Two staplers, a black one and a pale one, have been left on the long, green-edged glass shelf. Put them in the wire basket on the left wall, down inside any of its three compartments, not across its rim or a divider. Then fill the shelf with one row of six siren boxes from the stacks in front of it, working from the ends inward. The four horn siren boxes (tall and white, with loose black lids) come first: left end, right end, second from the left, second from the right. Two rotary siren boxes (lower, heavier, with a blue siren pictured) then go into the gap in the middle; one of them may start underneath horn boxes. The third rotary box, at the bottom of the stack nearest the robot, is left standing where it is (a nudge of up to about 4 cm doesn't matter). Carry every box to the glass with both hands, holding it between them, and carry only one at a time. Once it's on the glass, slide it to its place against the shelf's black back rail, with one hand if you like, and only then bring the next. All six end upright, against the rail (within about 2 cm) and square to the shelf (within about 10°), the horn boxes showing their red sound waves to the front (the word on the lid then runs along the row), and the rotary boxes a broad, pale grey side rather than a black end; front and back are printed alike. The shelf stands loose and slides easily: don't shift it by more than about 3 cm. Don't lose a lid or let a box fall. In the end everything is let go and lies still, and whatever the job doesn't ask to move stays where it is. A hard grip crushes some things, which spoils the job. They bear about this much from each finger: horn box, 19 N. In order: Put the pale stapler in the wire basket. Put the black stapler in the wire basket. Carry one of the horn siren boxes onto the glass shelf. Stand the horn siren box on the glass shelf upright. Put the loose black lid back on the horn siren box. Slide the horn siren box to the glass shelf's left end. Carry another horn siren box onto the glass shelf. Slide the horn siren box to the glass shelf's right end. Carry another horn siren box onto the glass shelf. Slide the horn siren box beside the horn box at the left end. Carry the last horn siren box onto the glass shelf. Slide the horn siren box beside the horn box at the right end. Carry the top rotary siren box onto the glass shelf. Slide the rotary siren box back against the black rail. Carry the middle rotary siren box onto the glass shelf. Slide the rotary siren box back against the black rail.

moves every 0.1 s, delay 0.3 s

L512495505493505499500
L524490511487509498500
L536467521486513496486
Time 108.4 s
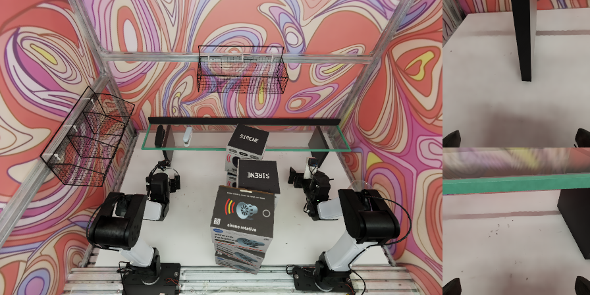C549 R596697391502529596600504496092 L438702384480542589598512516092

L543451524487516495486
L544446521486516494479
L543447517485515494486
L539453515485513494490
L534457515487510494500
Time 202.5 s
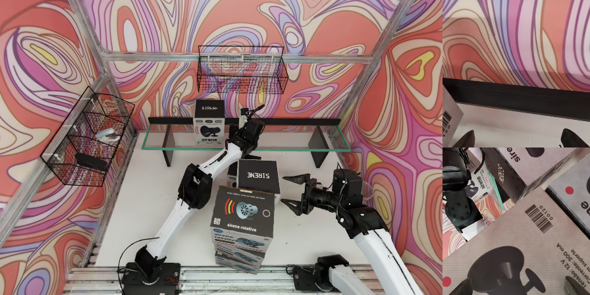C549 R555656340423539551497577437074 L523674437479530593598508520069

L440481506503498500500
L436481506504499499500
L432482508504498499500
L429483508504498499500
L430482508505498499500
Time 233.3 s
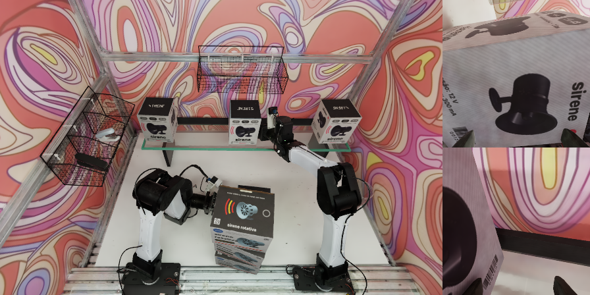C549 R552669434475534591597508524056 L512695341598502480499401485069

R430497499509498502500
R432497499509498502500
R434497499508498501500
R434498499508498501500
R433501498507498500500
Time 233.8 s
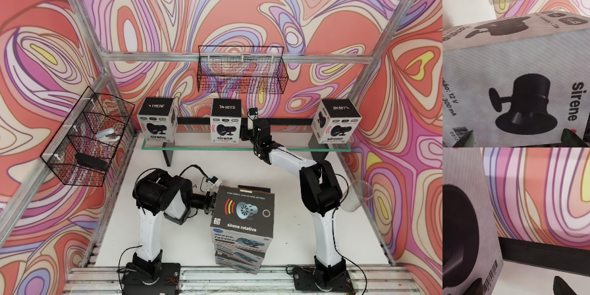C549 R531669436477526594597505523056 L512695341598502480499401485069

R433504497506498499500
R433506495505497498500
R434508494505497497500
R443509494503497497500
R451509494503497498500
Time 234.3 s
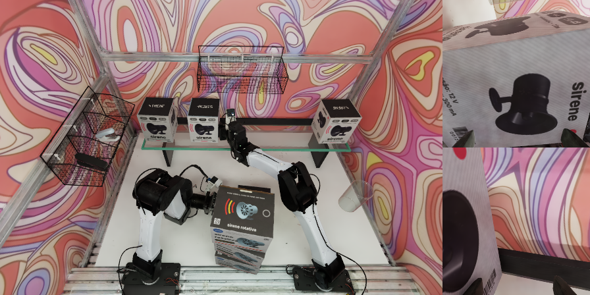C549 R507668439477515596597504523056 L512695341598502480499401485069

R465509493501497498500
R475507494500497498500
R483505493500497499500
R486502493501496500500
R493509489498494499500
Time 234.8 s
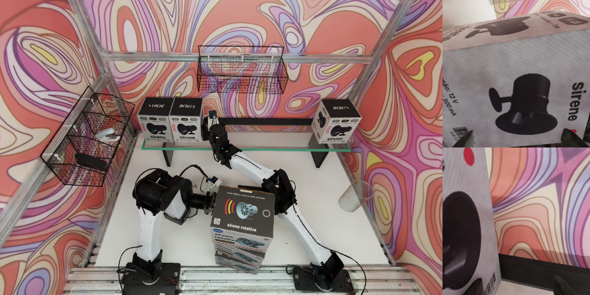C549 R490668439476508597597502524056 L512695341598502480499401485069

R499515487495492497500
R518511479487486497500
R536484475484482500500
R551482465478482503500
R560476460477485508500
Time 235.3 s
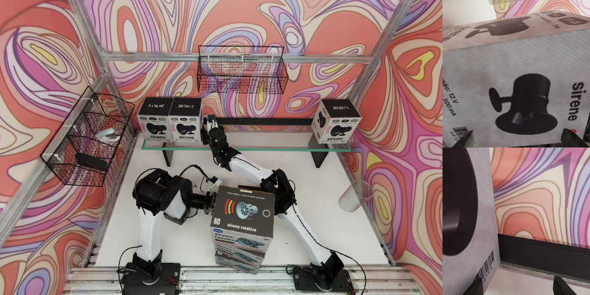C549 R489674437473513596596500527056 L512695341598502480499401485069

R556475450477489514500
R545476441477491518500
R540482437476495522505
R539488436475497524505
R542495437475501526505
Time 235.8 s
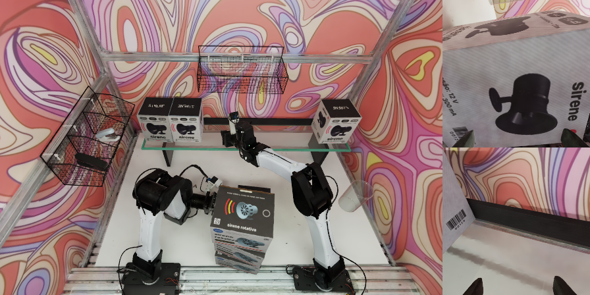C549 R513671425460536584592512538056 L512695341598502480499401485069

R548498440475504527500
R548504441474506528500
R545507441474507529500
R544512441473510531505
R543516441472513532505
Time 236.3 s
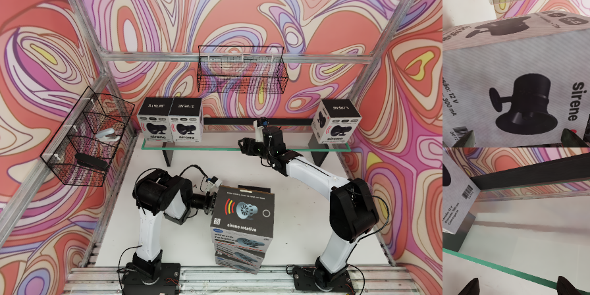C549 R531668402451547573585546527062 L512696341598502480499401485069

R539518443471517534505
R536518445471520536500
R529518447471522537500
R525518449471523538500
R517520449471521538500
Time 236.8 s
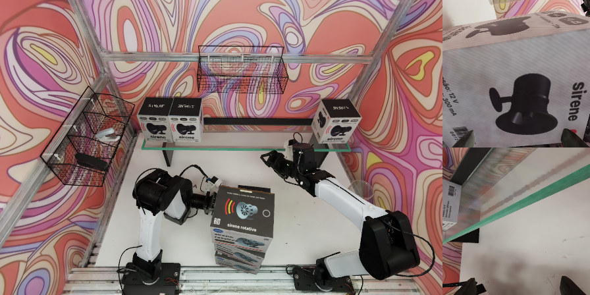C549 R552674381448552568564576491068 L512696341598502480499401485069

R512522447471520539500
R501528441472515537500
R493532436473510535500
R485534438478502529500
R481533442481497523500
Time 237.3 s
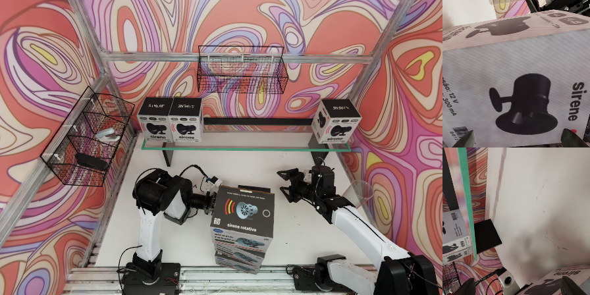C549 R562682362446551567519585451069 L512696341598502480499401485069

R481528453486494517500
R483522462490493512500
R488514475493494508500
R492508484496496505500
R494505490497497504500
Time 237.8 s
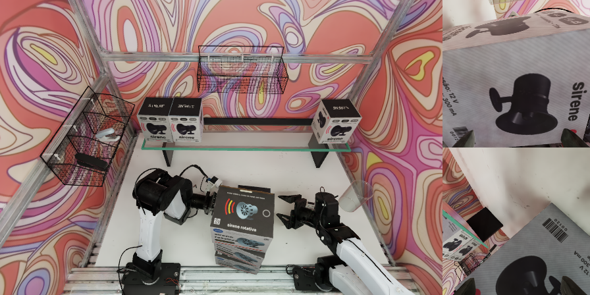C549 R559693342434548559493574433069 L512696341598502480499401485069

R495506491497497503500
R496506491498497502500
R496506491498497502500
R497504493499498502500
R497502495
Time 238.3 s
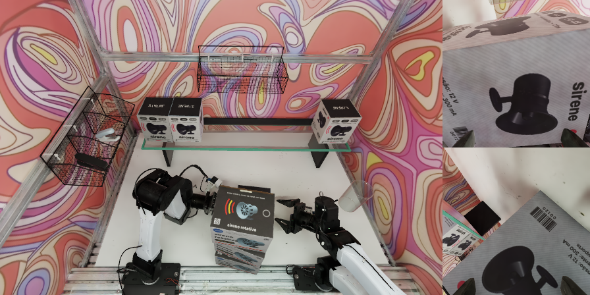C549 R558694339431546556492572431069 L512696341598502480499401485069

R499500498
hold
hold
hold
hold
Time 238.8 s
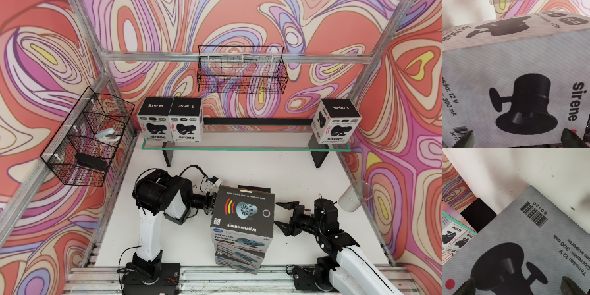C549 R556695337429545554492571430069 L512696341598502480499401485069

R495500502 L506500500
R489500503 L512500500
R485499505 L515500500
R487498508502503500500 L516498503
R491494508503503501500 L513497505
R492491507504501502500 L510497504501499500500
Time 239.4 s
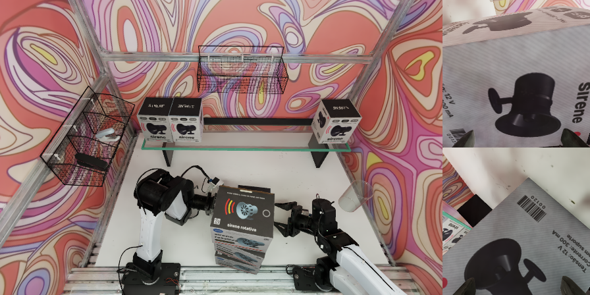C549 R554696336427546551494570429069 L514696340598502479499401485069

R489486502506497504500 L509497504
R484481500507493506500 L511496504501499499500
R480475499509491507500 L513495503
R476470497511488509500 L516494503502499499500
R475464497511488509500 L515489503
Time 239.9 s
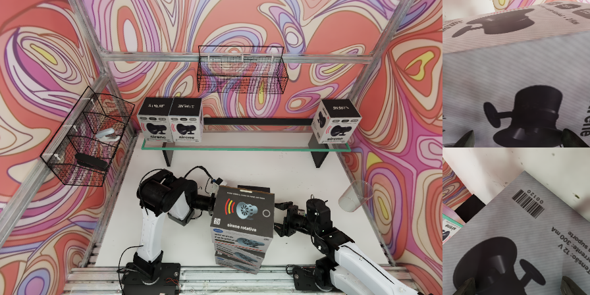C549 R551696336428546551493569428069 L517696339598502478499401484069

R475457497512487510500 L515483503
R473447494511483511500 L516476505501498498500
R472437491511479513500 L517469507501497498500
R472427496512477514500 L519458513502494497500
R472421500513475515500 L520448519503492496500
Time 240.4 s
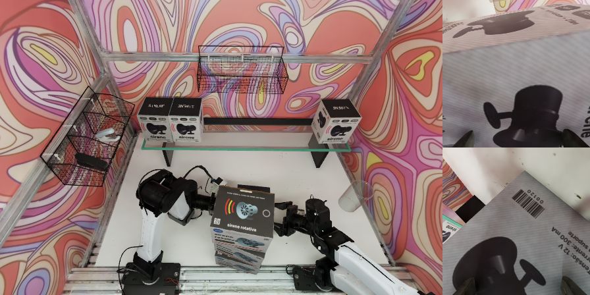C549 R551696337429547552492569428069 L517696340598503480500401485069

R472414506513474515500 L521439524503488494500
R471411509513474516500 L521435526503487494500
R471410512512473516500 L521433526503486493500
R471410513512474516500 L523432525503485493500
R471412513511474516500 L525433524503486493500
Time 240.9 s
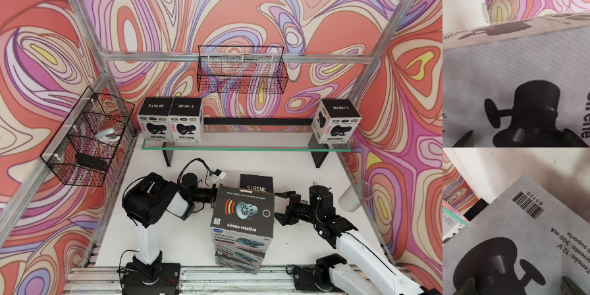C549 R553685344430549552491566426069 L519684347600502492501401488069

R470415512510475515500 L527435520503487493500
R470419512510475515500 L530438517503490494500
R469422512509475514500 L533440513503492494500
R471429516509478512500 L538448510502495495500
R472434519509482509500 L541454508502497495500
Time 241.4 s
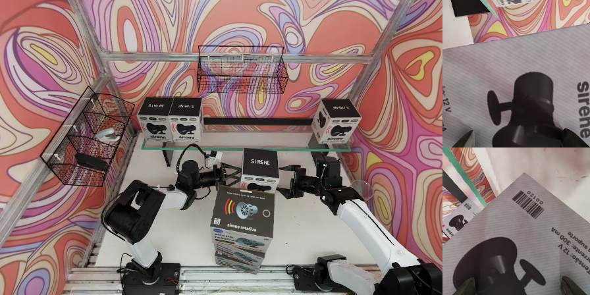C549 R556666361430548553490567427069 L522665364598497521500401486069

R473440523509485506500 L546459506502501496500
R475445527508488503500 L551464504502505496500
R475453533508490500500 L556472504502510497500
R473460536508492498500 L560479503502514497500
R467470539508492498500 L563490499502522499500
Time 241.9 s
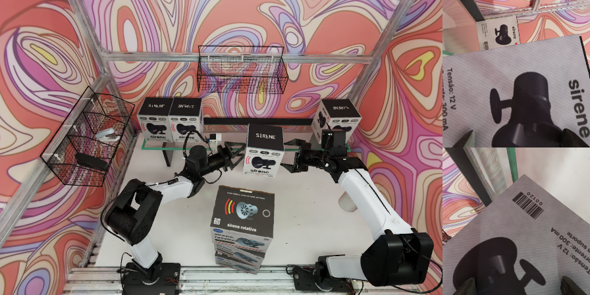C549 R560652378434549557488568427069 L526651382588493546500401485069

R461476541509491498500 L564498495503530500500
R450479540509487500500 L559503494503532500500
R440479539510484502500 L556504492503533500500
R432476532510481505500 L552499486504532500500
R427471526511479508500 L551494481504531500500
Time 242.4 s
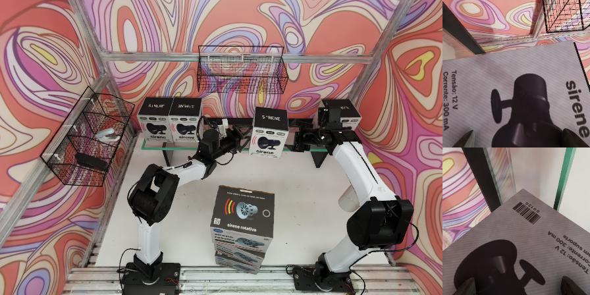C549 R568650399453560564487567427069 L534650404584492554500401486069

R424467517511477510500 L550489472505530500500
R422464512512476511500 L550486466505529500500
R421463505512475512500 L550485460505529500500
R421463502512474512500 L550484456505529499500
R421463496512474512500 L550485450505528499500
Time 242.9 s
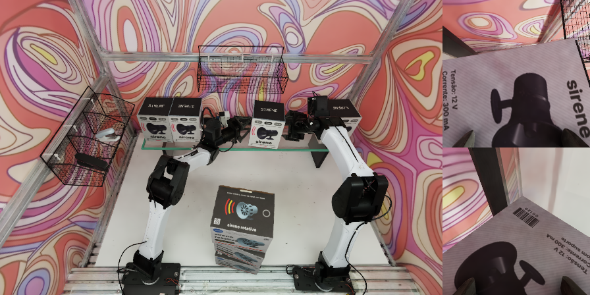C549 R570655417462565566488567427069 L535655421585493552500401487069

R421464492512474512500 L551486446505528499500
R422464489511474512500 L552485443505528500500
R423463489512474512500 L552485443505528499500
R422463489512474512500 L551485443505528499500
R422463488512474512500 L551485443505528499500
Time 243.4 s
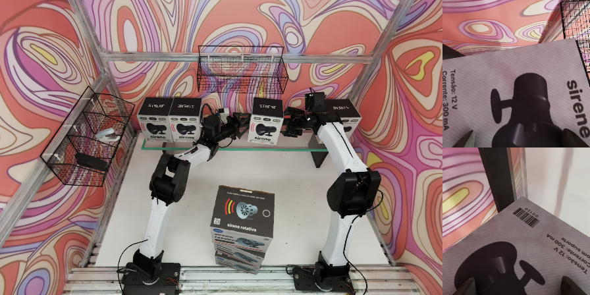C549 R569655421462565566488567427069 L535654425586493551500401487069

R422463488512474512500 L551485443505528499500
R422463488512474512500 L552485443505528499500
R419468488513474512500 L548494442505528499500
R416472487515474513500 L544503441506528499500
R416475487516474513500 L544510440505528499500
R418473487517474513500 L546512440506528499500
R422476486514475512500 L550515441504528500500
R424485485509476511500 L551523443500528501500
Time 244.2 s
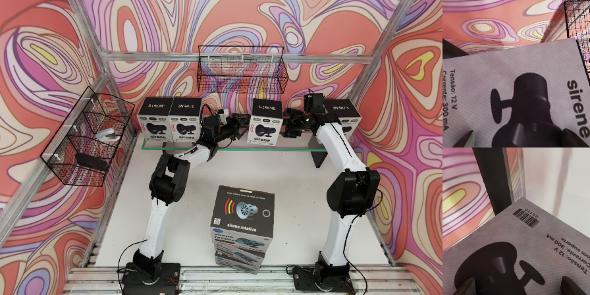C549 R568657421462565565488567427069 L534657425586494551500401487069

R442490490506481509500 L541519458499521502500
R460496494503486506500 L530517474498513502500
R475500497502491504500 L520514486498508502500
R490504499500495501500 L510511497498503501500
R500504499499497500500 L501509500498501501500
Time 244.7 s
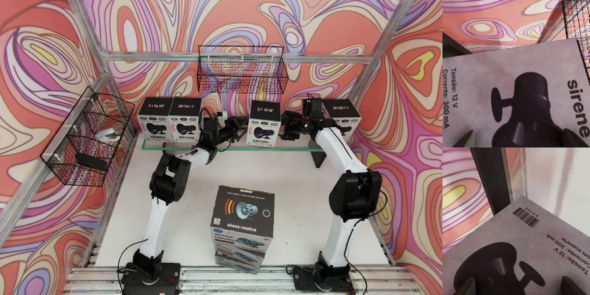C549 R567659421461562568489570429069 L533658425586490551498401484069

R511505498499498500500 L491507504499500501500
R515505497 L487508505
R517505497499499500500 L483508505
R524506475490511496500 L484504478498513504500
R528506452482523493500 L485499451498525507500
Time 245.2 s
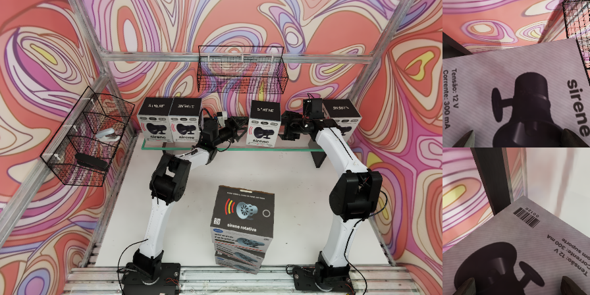C549 R568659421460562567489570429069 L533659425586491551498401485069

R518498431483521484500 L486488428497532507500
R507486422489515475500 L488478415497534506500
R484484435499498466500 L491472411495530504500
R473490450503486460500 L492469411493525503500
R468499475508477456500 L481467414492516502500
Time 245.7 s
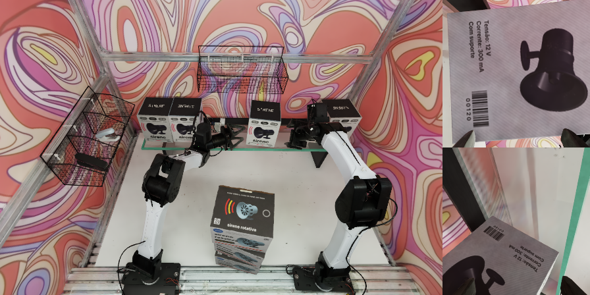C549 R574662407473574562483560422069 L528665412594501534503400493069

R467504491511474454500 L470467418492509501500
R464503504514472453500 L461471421493504501505
R460498514518471453500 L457474426495500500505
R456499520520471452500 L457477429497499499500
R454496523521471452500 L459480429498498498500
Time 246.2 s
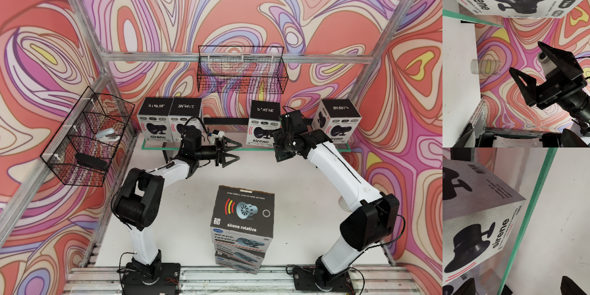C549 R555658390487576564531564430069 L521657379599507511507400504070

R452491524522470454500 L460480429503497497500
R450486525523468455500 L458480429507496496500
R449487533523469458500 L462482428514497495500
R448489540523469461500 L468486426520500494500
R459492558524479467500 L481491430522506495500
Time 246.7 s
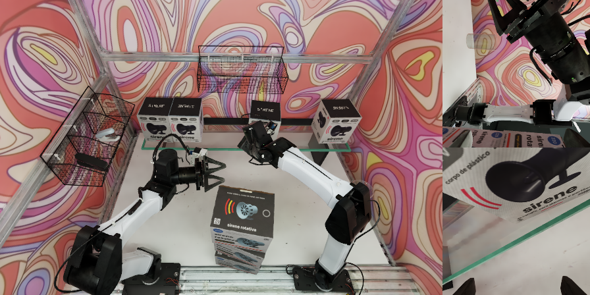C549 R532662393493567574585543469069 L504649348599506515505400503073

R470496570525488472500 L490493436523510496500
R490498579526503478500 L497493451519510497500
R507499582527515482500 L499496459516510498500
R526500572525524487500 L499496475510507499500
R535499560524529490500 L499497487506503499500
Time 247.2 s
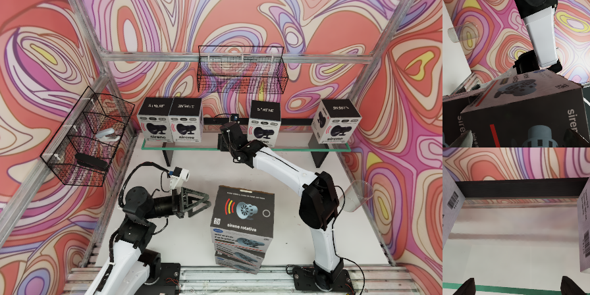C549 R512665410489552585599508508069 L494643320599494512497403475073

R533497539519527494500 L499498494503501500500
R527494526516523496500 L499498495
R520491514511516498500 L499497495
R516490508508512499500 L499496495503501499500
R513491505506508500500 L499496496
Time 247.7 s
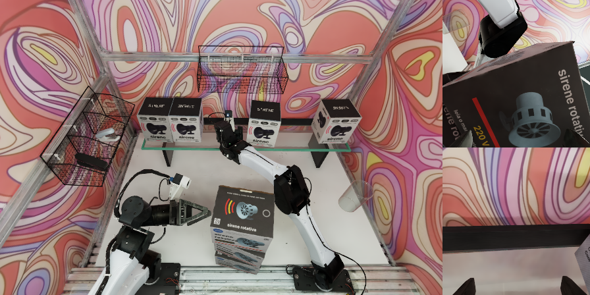C549 R516672434514530594599492487069 L494643313600492505494406466073

R511493505504507500500 L499497497
R510497504503506499500 L499497498
R510498504503506499500 L500497499
R509501503502504499500 L500498500
R506502503501503499500
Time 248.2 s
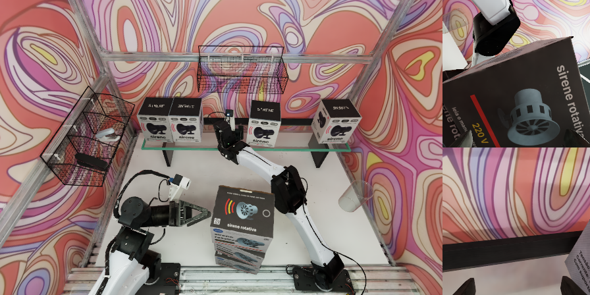C549 R518670436522524595598493479069 L494643312600492504494407465073

R503502502
hold
R498500499
R498498499
R498498499
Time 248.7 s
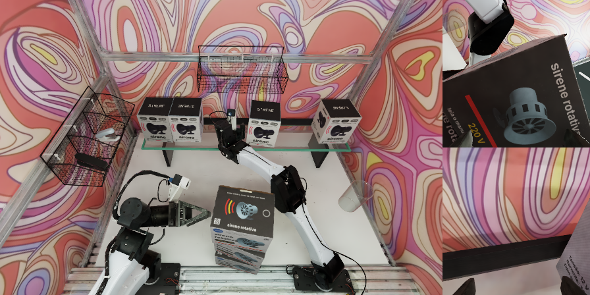C549 R521670437527522594596492474069 L494642312600492503493407463073

R498498499
R498498499
R498498499
R498498499
R498498499
R499498500
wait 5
R508497502
R517495504501499501500
R528494505
R539491505
R550480505503499503500
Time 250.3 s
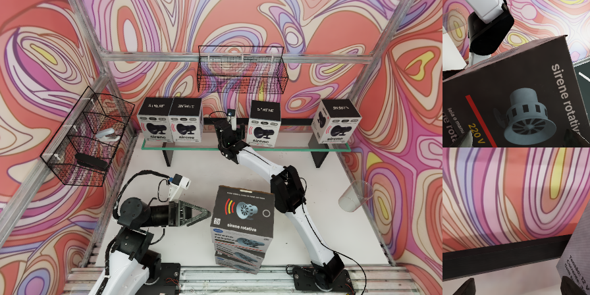C549 R521670437527522594596492474069 L494642312600492503493407464073

R560476505504500503500
R568478507504501502500
R571481507504501501500
R570484506504501501500
R568486504503500501500
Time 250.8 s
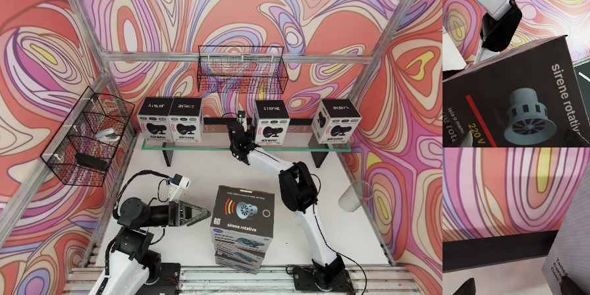C549 R535673438525524594597491477069 L494642312600492503493407464073

R567487503
R568488503502501500500
R561488501
R555488500502502500500
R539489498
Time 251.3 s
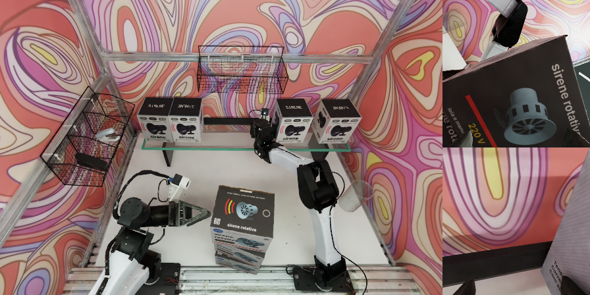C549 R559672440525524594597493476069 L494642312600492503493407464073

R527489497502502500500
R508492496501500500500
R495494496500498500500
R481492485497492499500
R467490474494486497500
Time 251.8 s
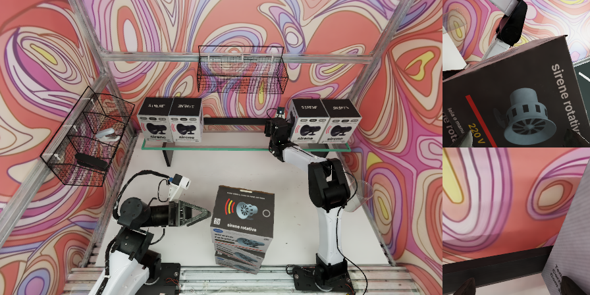C549 R574672442527524593596493474069 L494642312600492503493407464073

R461484450491476496500
R458475431489468495500
R466470417491463495500
R473468413493461496500
R478474412496461498500
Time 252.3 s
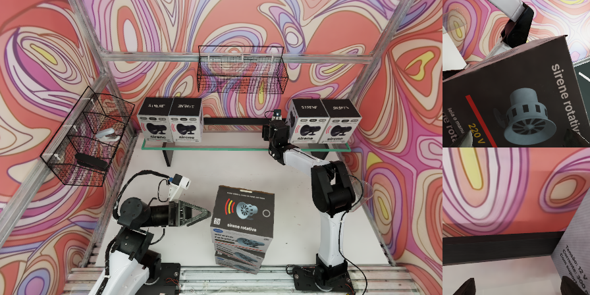C549 R568672433516531594599488488069 L494642312600492503493407464073

R480480412498460498500
R483484412501461499505
R482484412504462499505
R478486410508462498500
R476489408511461498500
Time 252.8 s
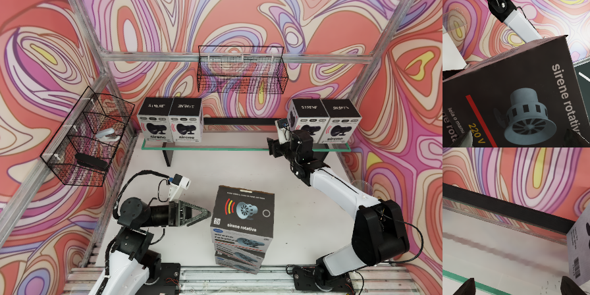C549 R561656400475533591594486531070 L494642312600492503493407464073

R479491407515463497500
R483491408518465497500
R485488408522467497500
R487485409525468497500
R483488409528467495500
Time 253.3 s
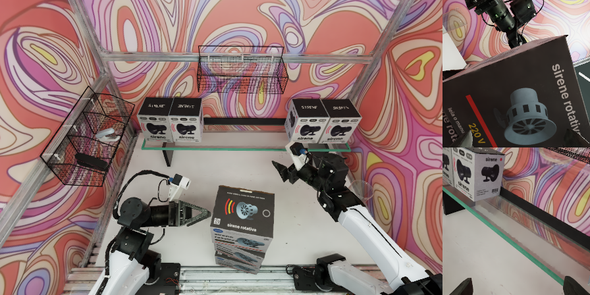C549 R557646366440519578574476563073 L494642312600492503493407464073

R479492410530466493500
R473504413531463491500
R471515418531462490500
R473522430528464491500
R478523439526467493500
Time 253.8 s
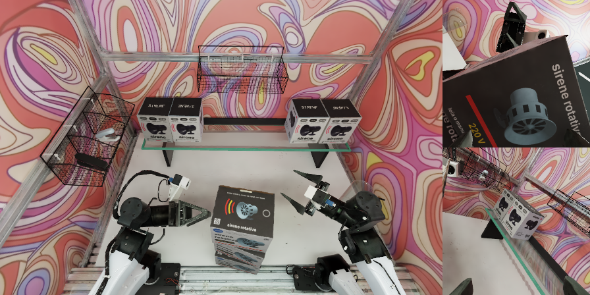C549 R553635331416493553547444568073 L494642312600492503493407464073

R485521456520475495500
R490519467515481497500
R495513479509488498500
R498511488505493498500
R499509493502496499500
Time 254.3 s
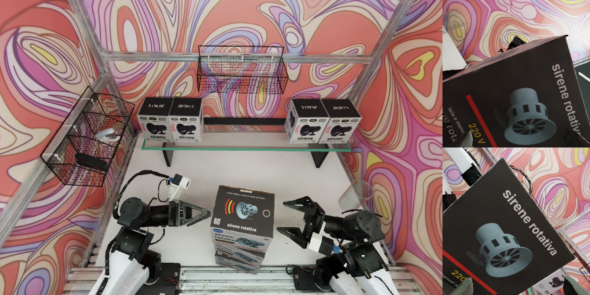C549 R544640307401490513516420558073 L494642312600492503493407464073

R499509495500497499500
R499509497
R499510497498498499500
R499509497498498499500
R500506498
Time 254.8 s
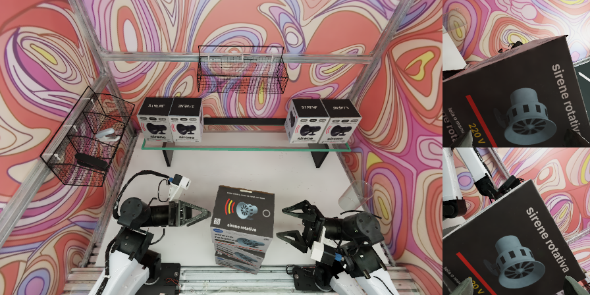C549 R543640304401490506511415552073 L494642312600492503493407464073

R500503500
R500502501
hold
hold
hold
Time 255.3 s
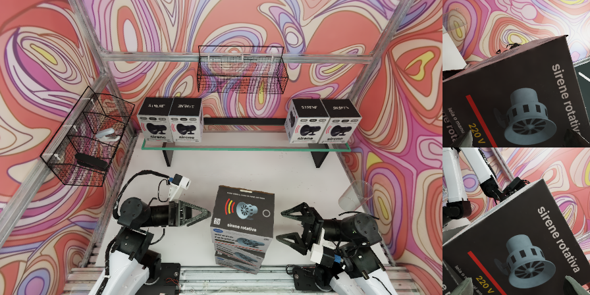C549 R543642303400491503510416553073 L494642312600492503493407464073

R494501502 L506500499
R488501503 L511500498
R484501507499502500500 L515500498
R485500514499506500500 L514499501501497500500
R490500516499508499500 L510498501501498500500
R494500515499507499500 L506497498502500500500
R495503515497507498500 L504498494501503501500
